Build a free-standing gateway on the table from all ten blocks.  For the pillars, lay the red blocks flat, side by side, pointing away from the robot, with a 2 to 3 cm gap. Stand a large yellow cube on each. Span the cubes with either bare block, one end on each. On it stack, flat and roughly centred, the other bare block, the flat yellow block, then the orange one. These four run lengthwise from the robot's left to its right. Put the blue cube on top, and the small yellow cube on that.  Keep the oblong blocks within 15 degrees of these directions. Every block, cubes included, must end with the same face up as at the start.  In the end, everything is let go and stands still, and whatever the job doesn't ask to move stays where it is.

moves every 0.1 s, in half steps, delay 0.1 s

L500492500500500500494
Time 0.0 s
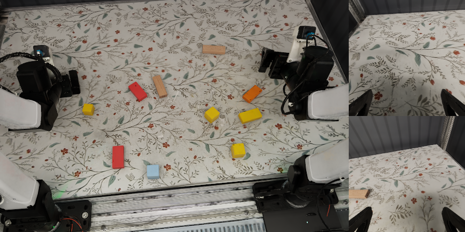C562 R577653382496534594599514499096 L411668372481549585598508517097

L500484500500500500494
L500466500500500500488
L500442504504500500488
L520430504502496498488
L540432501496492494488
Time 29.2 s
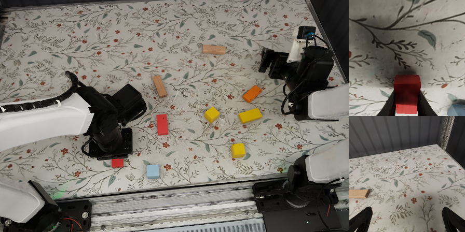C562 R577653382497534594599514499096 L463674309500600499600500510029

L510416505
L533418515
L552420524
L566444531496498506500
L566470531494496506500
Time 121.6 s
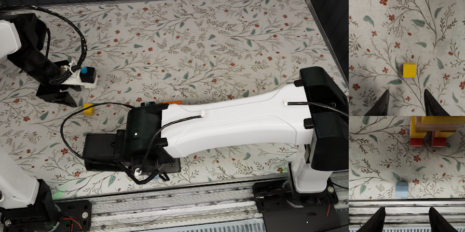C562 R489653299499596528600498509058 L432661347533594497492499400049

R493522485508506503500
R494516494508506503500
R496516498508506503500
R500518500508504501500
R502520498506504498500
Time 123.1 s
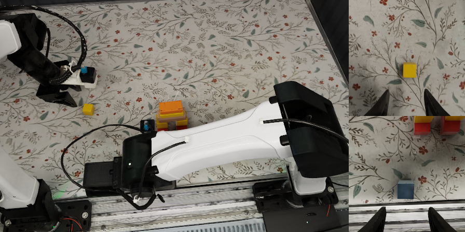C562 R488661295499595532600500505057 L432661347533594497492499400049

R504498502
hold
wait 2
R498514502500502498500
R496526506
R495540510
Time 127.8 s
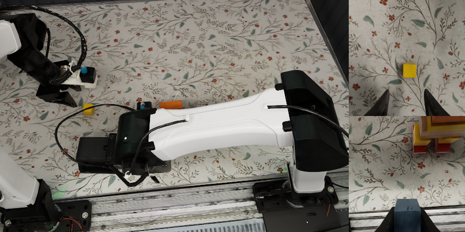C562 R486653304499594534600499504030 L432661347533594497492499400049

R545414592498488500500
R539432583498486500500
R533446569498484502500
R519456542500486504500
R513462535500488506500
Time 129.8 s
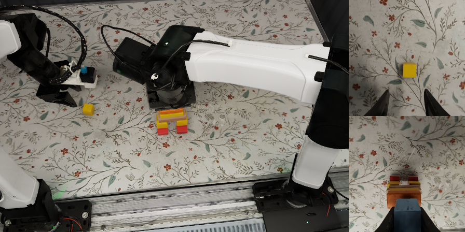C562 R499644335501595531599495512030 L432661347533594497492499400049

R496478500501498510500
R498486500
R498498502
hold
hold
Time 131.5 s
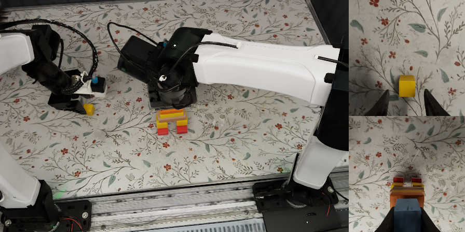C562 R498645335495595532599500513030 L436669346533594497491500400049

R500516500 L506534496
R500516500 L506528496
R502516500 L504522498
R502516500 L502516498
R502514500 L500516496496500500494
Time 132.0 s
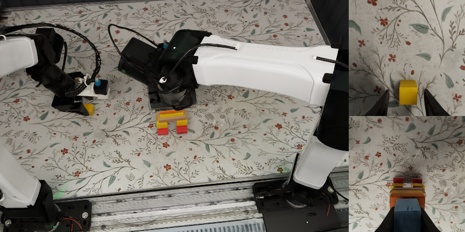C562 R498646335495595532599501513030 L438671346533594498491501400049

R502512500 L500516496496500500494
R502510500 L500514496496500500488
R502510500 L500508496498500500488
R502510498 L500502500498500500488
R500510498 L500500500500500500488
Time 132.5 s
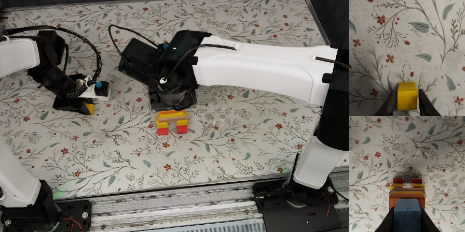C562 R498646336495595532599501513030 L438673345533594497491499400033

R500508498 L500500500500500500488
R500506500 L500498500500500500488
R500506500 L500498500500500500488
R500504500 L500498500500500500494
L500498500500500500494
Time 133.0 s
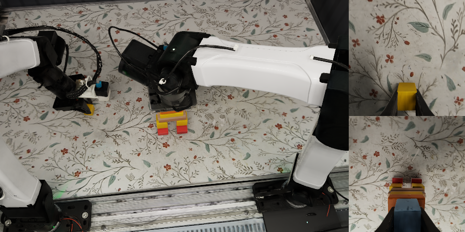C562 R498647336496595532599500513030 L438673345533594496491499400024

L500498500500500500494
L500498500500500500504
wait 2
R500498500500500500526
R500496500500500500526
R500484500500500500516
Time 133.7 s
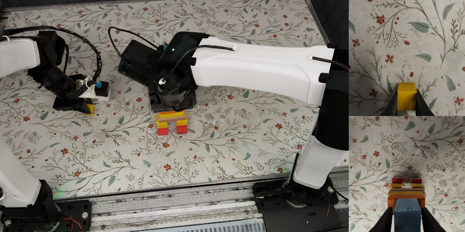C562 R498647336496595532599500513047 L438673345533594496491499400024

R500472500
R500450500 L500490500
R498430500 L500480500
R500418500 L500460500
R506416496 L500440506
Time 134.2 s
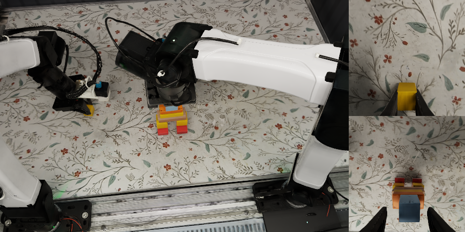C562 R497641336495594533599501513055 L438673345533594495491497400024

R534434501 L506418506504498500500
R562452505496500494500 L510402503504496500500
R585476513496500494500 L525400494504494500500
R597476518 L535402489502492500500
R595478516 L543410483500490500500
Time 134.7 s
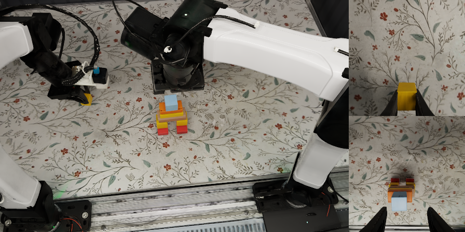C562 R504633339498595531599499511055 L440659346533594497492499400024

R585482517502496502500 L551418486498490500500
R579490518504494504500 L557424487500488500500
R574494522504494504500 L563426485500486500500
R551490516504492506500 L543444489502488500500
R547490518505492508500 L545446492502486500500
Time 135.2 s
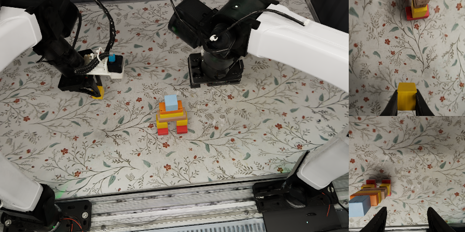C562 R523634343501596530600497509055 L452646343533594496495498400024

R551496520505492508500 L553450494504486500500
R567502521504492506500 L567444495506486500500
R549494518506494506500 L554452498506490500500
R545494518507492507500 L552454500506486498500
R547500520507490507500 L556458500506486500500
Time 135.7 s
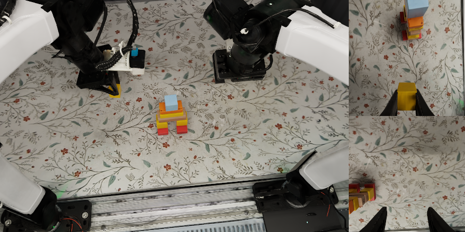C562 R536637347500596529600497508055 L465639340533594496498496400024

R562506523506492506500 L570458500506484500500
R547500520507494507500 L558466501506488498500
R535500519507492507500 L558476505504486500500
R531504518509490507500 L562484505504486500500
R540508521507492507500 L576480508504484500500
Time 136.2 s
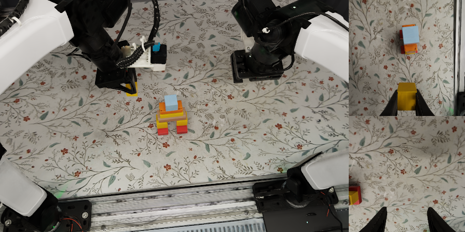C562 R547641351499596528600498509055 L476633337533594498503497400024

R531502518507494507500 L564482507506488498500
R515498515509492507500 L557486513506486498500
R505500512509492507500 L551490514506486498500
R505502508510492505500 L553492516508488499500
R505500510510496505500 L551492514508490499500
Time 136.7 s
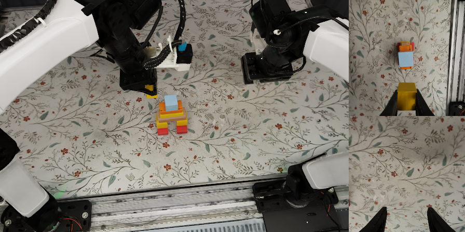C562 R554645353499596527599499510055 L488631334531595498508496400024

R503494510510496505500 L543492517508490497500
R499488510510496505500 L534494521510490495500
R497484508510498505500 L528498522510492495500
R496484506509498507500 L528500522510494495500
R496484504507498507500 L528504522510496495500
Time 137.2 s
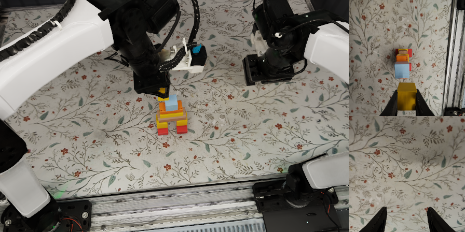C562 R555647353499596528599498511055 L494631333531595499512495401024

R496484504508498505500 L528506520508496497500
R496484504508498505500 L528506520510496495500
R496486504506500504500 L524504520508496495500
R496490504 L518500522510498495500
R498496502 L514500521508498497500
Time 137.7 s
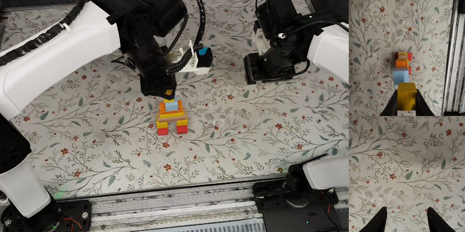C562 R555646354496595531599500512055 L497633333531595500513496401024

L512500521508498497500
L513500519508498497500
L513498519508500497500
L511498517508500497500
L509498513506500496500
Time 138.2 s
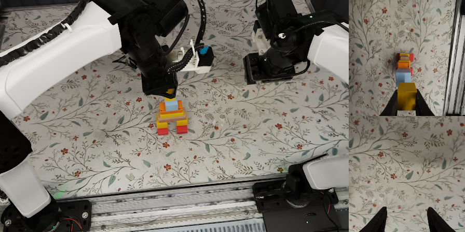C562 R554646354496595531599500512055 L498633334531595502514497401024

L505496508
L502496504
hold
hold
hold
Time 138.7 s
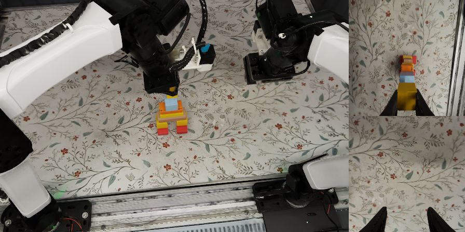C562 R554646354496595531599500512055 L499633336532595504514499401024

L498506500
L498516500
L498516500
L496520498
L496516500
L496514498
L496514498
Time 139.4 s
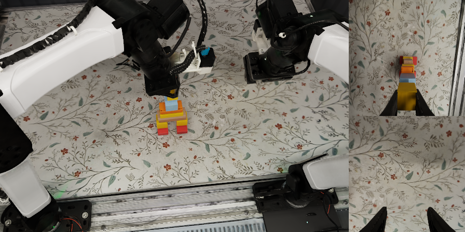C562 R554645354496595531599500512055 L499636336532595504514499401024

L496512498
L496512498
L496508498
L496506498
L496506498
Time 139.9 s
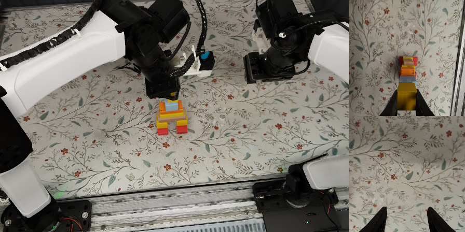C562 R554645354496595531599500512055 L499639336532595504514499401024

L494502496
L494500496
L494500496
L494500496
L494498496
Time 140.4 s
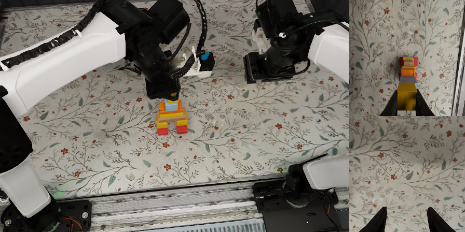C562 R554645354496595531599500512055 L499639336532595504514499401024

L494496496
L494498496
L494496496
L496496496
L498496498
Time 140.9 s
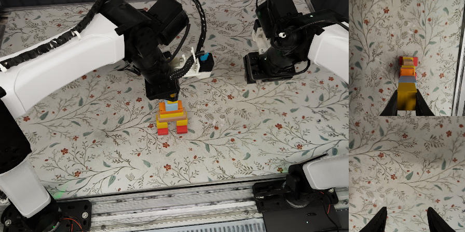C562 R554645354496595531599500512055 L499640336532595504514500401024

L498498498
L498498498
hold
hold
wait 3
L500498500500502500526
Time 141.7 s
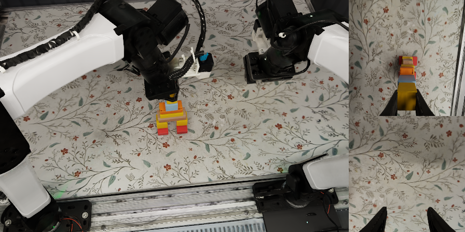C562 R554645354496595531599500512055 L499639335532595504514499401024

L500496500500502500526
L500484500500502500516
L502470500
L504448502
L506432506
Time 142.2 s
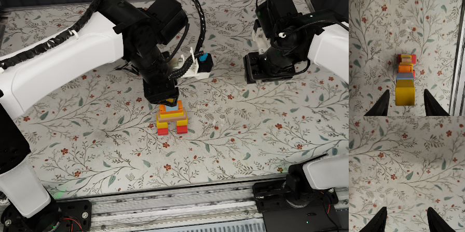C562 R554645354496595531599500512055 L498637335531595503513499401049

L504426504
L502430500
L478450494494500506500
L454472492491500507500
L429498490489500509507
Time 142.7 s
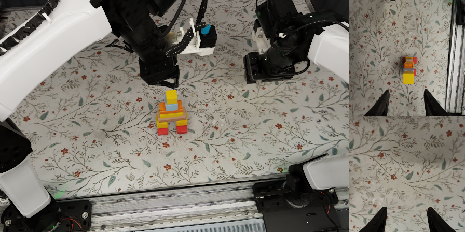C562 R554645354496595531599500512055 L498620336535593507513503401049

L414498491494500506507
L413496487
L415500485498506498500
L419510487498506498500
L420518492496506498500
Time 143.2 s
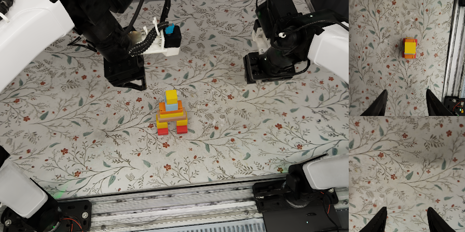C562 R554645354496595531599500512055 L480620334532595506516501401055

L450516494496508498500
L460518495498508498500
L466520495498508498500
L464522495498506496500
L468516503500504496500
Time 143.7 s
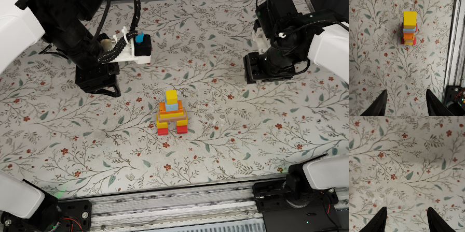C562 R554645354496595531599500512055 L467623332530595504515499401055

L480514502500506494500
L490516503500506494500
L494518504500504496500
L498516506
L497516508
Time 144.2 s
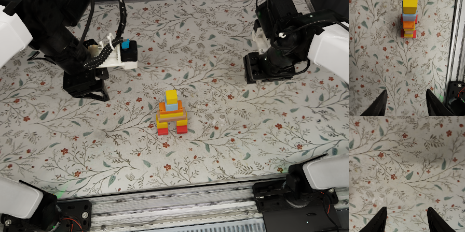C562 R554645354496595531599500512055 L461626331531595503514499401055

L497516508
L496518506
L500512506
L504508506
L505504508
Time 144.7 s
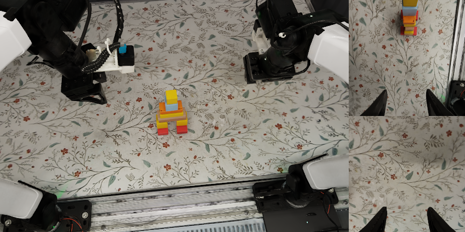C562 R554645354496595531599500512055 L460629331530595504513499401055

L506502506
L506502504
L506504504
L506504504
L504504502
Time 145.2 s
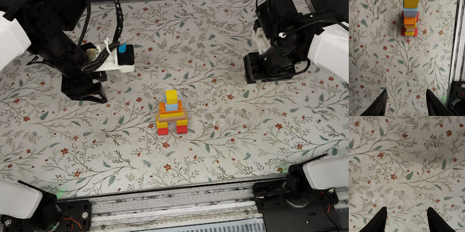C562 R554645354496595531599500512055 L460629332532595504513500401055

L502504502
L502504502
L500504502
L500504502
L500504500
L500504500
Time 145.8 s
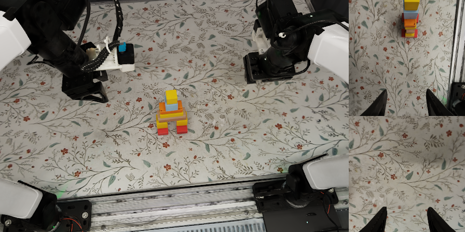C562 R554645354496595531599500512055 L460629332533594504513500401055

hold
hold
hold
hold
hold
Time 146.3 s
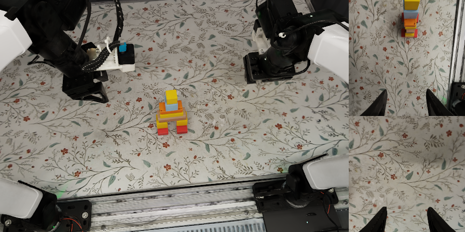C562 R554645354496595531599500512055 L460629332532595504513499401055

hold
hold
hold
hold
hold
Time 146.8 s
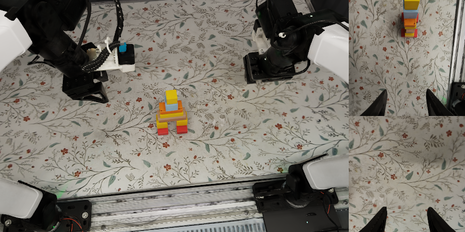C562 R554645354496595531599500512055 L460629332532595503513499401055

hold
hold
hold
hold
hold
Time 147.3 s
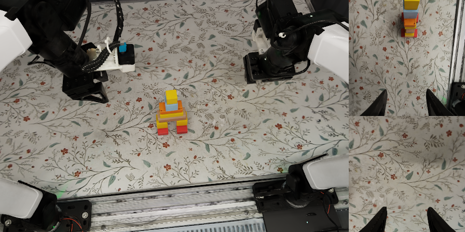C562 R554645354496595531599500512055 L460629332532595503513499401055

done
